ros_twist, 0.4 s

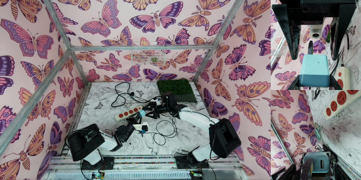R 274 -12 184, 4 92 -38, -24 -36 -90, 61. L 259 33 168, 83 -56 2, -23 -37 -90, 40. Camera -121 60 871, 66 0 -75, -1 -100 0

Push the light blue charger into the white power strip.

right_twist: {linear: {x: 0.001, y: 0.018, z: -0.006}, angular: {x: 0.01, y: 0.00, z: 0.03}}
right_gripper: {position: 0.053}
left_twist: {linear: {x: 0.000, y: 0.000, z: 0.000}, angular: {x: 0.00, y: 0.00, z: 0.00}}
left_gripper: {position: 0.000}
